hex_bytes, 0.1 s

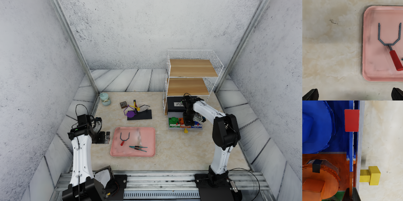R 256 818 481, 0 100 -2, -4 -2 -100, 2. L -310 734 331, 1 95 31, 100 -1 1, 93. Camera 890, 0 75 66, 100 0 0

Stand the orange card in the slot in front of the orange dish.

800801805800800800FFF800800800800800800000
